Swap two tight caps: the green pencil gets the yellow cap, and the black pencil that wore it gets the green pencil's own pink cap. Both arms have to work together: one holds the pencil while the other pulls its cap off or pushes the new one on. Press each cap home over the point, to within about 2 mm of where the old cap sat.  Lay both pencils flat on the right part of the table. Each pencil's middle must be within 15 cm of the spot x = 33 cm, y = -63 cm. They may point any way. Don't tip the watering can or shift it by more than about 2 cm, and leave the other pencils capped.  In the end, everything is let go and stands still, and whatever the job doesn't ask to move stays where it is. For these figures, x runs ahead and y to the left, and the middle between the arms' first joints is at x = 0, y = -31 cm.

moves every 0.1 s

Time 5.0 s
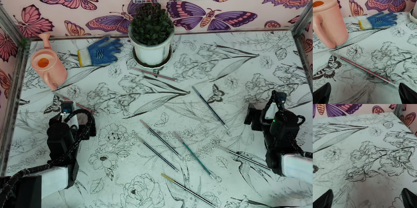C565 R589709346511546588599499488095 L428709338492541591600506505095

R494501494499497499493 L505500497501503502495
R489501489498494499493 L509500494501505503495
R479502478495489498488 L517499488502510506493
R469501472494485497492 L524495485504514508495
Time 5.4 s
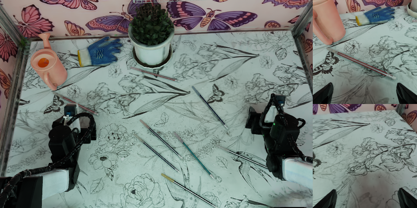C565 R587709342508548587600498492083 L430712335495544590600509501087

R469502474494485497500 L524489488506515508500
R468507471492484497492 L526486489508516508495
R468511468491483496492 L527486489508517509500
R470511469491484497495 L526488489508516508500
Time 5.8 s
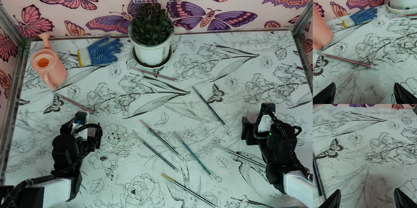C565 R578709333495551586600495508074 L438711330505542591598517486082

R469510468491483496492 L527488488508516509500
R468511466490483496492 L527488487508517509500
R470512467490484496500 L526488488507516509500
R470514465489484496492 L526488487507517509491
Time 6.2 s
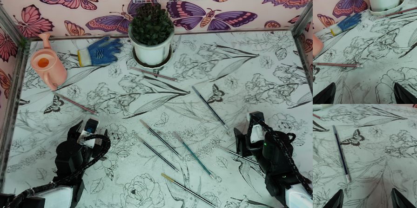C565 R569708326484554582597493523067 L444710326514540591593525474082

R471516463488484496493 L528490486507517509491
R473515465489485496500 L525495484505516508500
R473514464489485495492 L526497483504516509495
R472515463488484495492 L527496483505517509495
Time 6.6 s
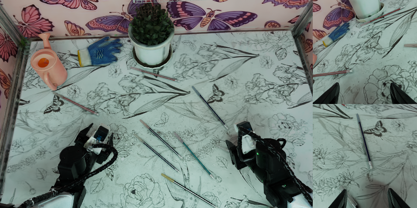C565 R558710315472562573591493541055 L452708322526537589585536460070

R476513466489486495495 L526497484504516509500
R477511467490486495492 L525499482503516509500
R475507467491486495492 L526500481503517510500
R476504471493488496500 L524500481503516509500
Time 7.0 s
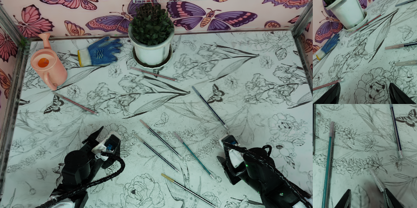C565 R550714304463569562582493557046 L459707318536536586575543451069

R476500472493489497492 L524502480502516510491
R476499473493489497492 L525503479502516510491
R477498476494490497500 L523503481502515509495
R476499475494490497492 L523504480502515510495
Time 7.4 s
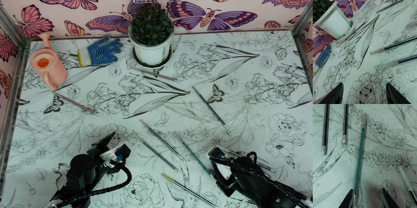C565 R541714294456574551571494571038 L467706313546537581562552441060

R475499474494490497493 L524505479502516510500
R477499476494491497500 L522503481502515509500
R476498476494491498494 L522502482502515510500
R474498475494490498494 L524501481503516510500
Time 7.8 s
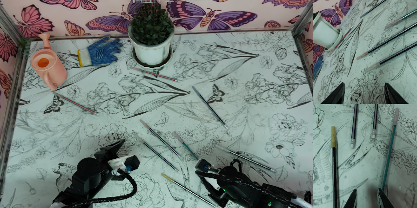C565 R532716283452579537558497582028 L475708306555541573545558433056

R476498477495491498500 L524497484503515509500
R480497482496493499500 L526495485504516509491
R485496487497495499500 L526494485505516509491
R487494491498497500500 L523494487504513508495
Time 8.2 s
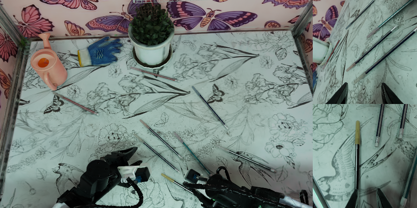C565 R527717277451583528549499587027 L483708301562546563527563428047

R491494495 L519495488504512507500
R495496498 L516494492504510506500
R498496499 L515494493504509505500
R498496499 L515493494503508505500
